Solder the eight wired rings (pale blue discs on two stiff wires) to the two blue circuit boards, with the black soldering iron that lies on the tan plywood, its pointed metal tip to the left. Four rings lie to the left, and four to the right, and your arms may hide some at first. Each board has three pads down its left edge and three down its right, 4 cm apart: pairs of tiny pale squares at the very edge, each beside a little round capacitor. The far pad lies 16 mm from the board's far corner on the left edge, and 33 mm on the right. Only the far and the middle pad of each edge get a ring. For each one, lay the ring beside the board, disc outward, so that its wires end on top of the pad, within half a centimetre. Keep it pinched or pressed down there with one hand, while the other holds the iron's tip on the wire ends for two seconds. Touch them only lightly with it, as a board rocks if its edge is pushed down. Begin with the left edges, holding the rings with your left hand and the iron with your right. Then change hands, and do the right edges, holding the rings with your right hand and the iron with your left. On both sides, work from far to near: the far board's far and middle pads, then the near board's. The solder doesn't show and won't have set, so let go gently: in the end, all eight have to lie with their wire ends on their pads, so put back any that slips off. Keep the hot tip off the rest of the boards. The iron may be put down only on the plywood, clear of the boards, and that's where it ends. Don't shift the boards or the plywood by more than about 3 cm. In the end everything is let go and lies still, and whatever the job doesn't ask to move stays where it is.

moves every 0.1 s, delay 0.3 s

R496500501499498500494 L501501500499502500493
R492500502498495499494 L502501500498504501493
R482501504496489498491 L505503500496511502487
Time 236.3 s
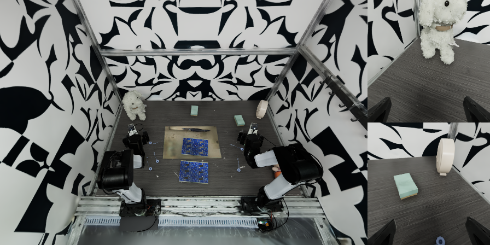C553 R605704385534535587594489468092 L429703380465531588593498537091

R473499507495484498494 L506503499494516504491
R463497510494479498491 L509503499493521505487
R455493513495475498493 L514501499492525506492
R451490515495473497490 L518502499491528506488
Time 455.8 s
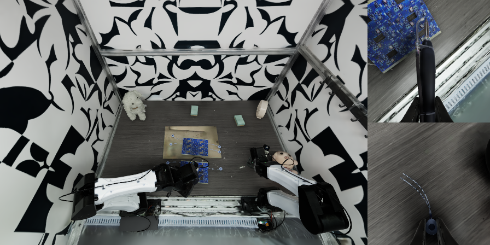C553 R610724344530584545584499445016 L509700298538592509574476438017

R499494504
R499492508
R499491510504500501500
R495491509504497501500
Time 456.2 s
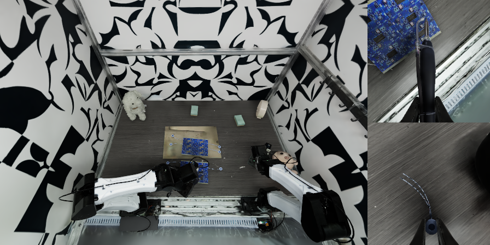C553 R610720344530585544583499445016 L509700298538592509574476438017

R491492506504495501500
R480494498503488501500
R472496492503482500500
R464500484501477500500
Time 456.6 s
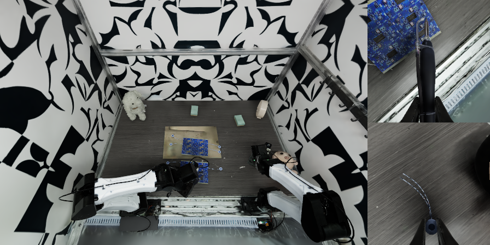C553 R609718345530584545584500446016 L509700298538592509574476438017

R463506477499475498500
R463509473497475498500
R465509473497475497500
R467508474498476497500
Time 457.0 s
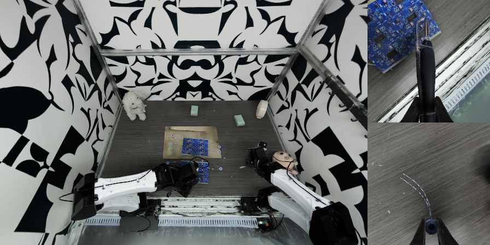C553 R599715344519581556593504462016 L509700298538592509574476438017

R468508475498476496500
R469508476499476496500
R470507477500477496500
R470506479501478497500
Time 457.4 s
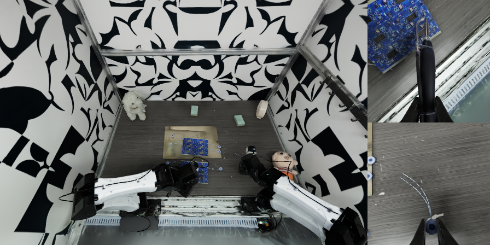C553 R585714336501581559600504493016 L509700298538592509574476438017

R469505480502478497500
R469505481502478498500
R467504483503477498500
R465502485504477500500
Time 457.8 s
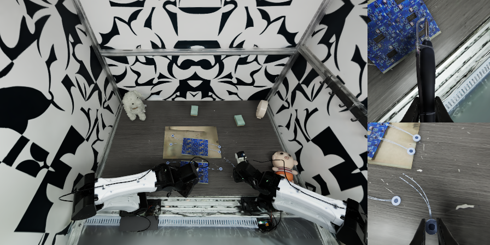C553 R571714326482581557596503526016 L509700298538592509574476438017

R465501486504478501500
R472501490503483501500
R476502492502486502500
R478503492502487502500
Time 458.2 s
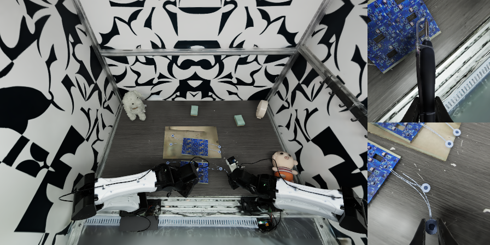C553 R562715320472581552589501547016 L509700298538592509574476438017

R481503494501489503500
R486506495501492503500
R491510497501495502500
R495514498500497501500
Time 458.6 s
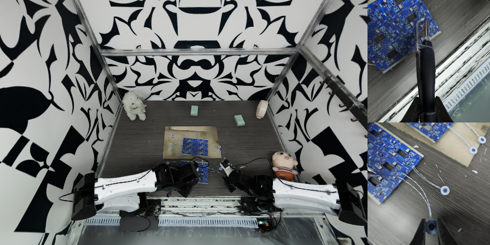C553 R556715317465580549581499559016 L509700298538592509574476438017

R496513498
R496510499500498502500
R496509499501499503500
R497510499501499503500
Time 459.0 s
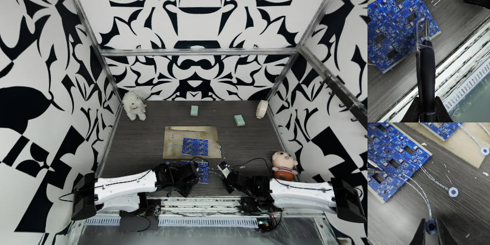C553 R554718316464580547578499562016 L509700298538592509574476438017

R498510499
R498508500
R497506500
R497505500
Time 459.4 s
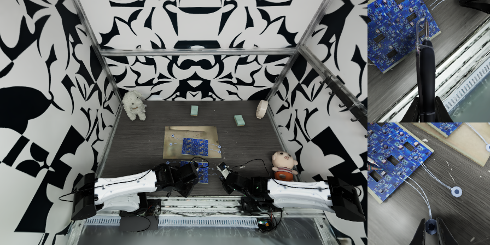C553 R554721316463580547578499563016 L509700298538592509574476438017

R499505499
R499504499
R500504499
R500504499
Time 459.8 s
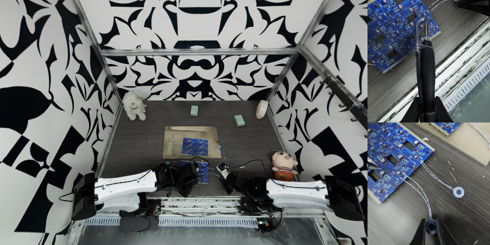C553 R554722316462580547578500563016 L509700298538592509574476438017

R500504499
R500503499
hold
hold
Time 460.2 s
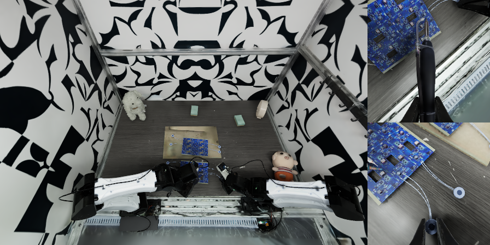C553 R554722316462579548578500563016 L509700298538592509574476438017

hold
hold
hold
hold
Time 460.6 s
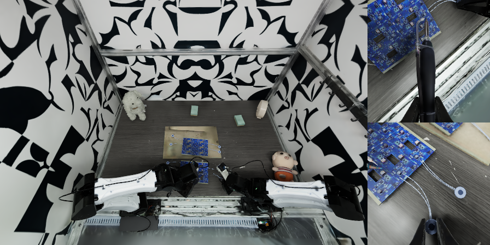C553 R553722316461579548578500563016 L509700298538592509574476438017

L502501501
R501501501 L504500502
R501502502 L510500504
R501502502 L514501506
R500501502 L512502505
R500501502 L511503505
R500502502 L510503504
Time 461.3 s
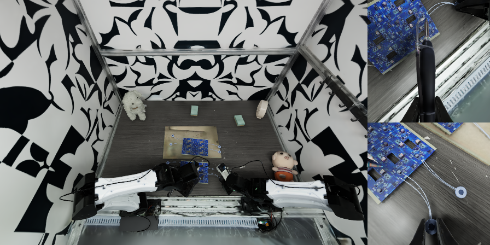C553 R553723316461579547577500564016 L511699298538592509574476438017

R500504502 L509505504
R500504502 L507508503
R499502502 L505510502
R499501502 L503512501
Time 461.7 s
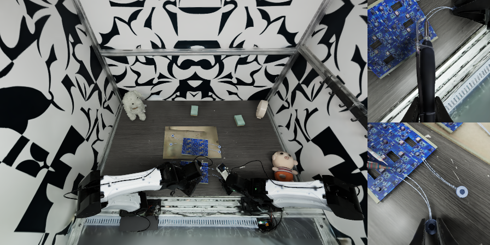C553 R554724316461579547577499564016 L513700299538592509574476438017

L501513501
L498515500
L497515499499500503490
R501500501 L497514499499500503490
